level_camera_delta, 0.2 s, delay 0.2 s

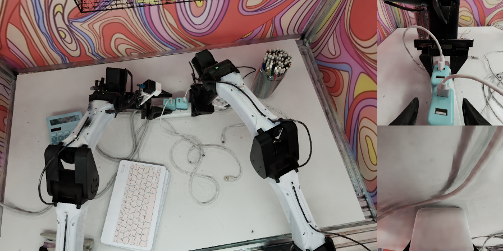R 13 777 354, -37 93 -3, 11 1 -99, 40. L -71 733 356, 97 25 5, 5 -1 -100, 56. Camera 792, 0 94 35, 100 0 0

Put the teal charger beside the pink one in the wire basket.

R510527493495500494460 L501499499500500499444
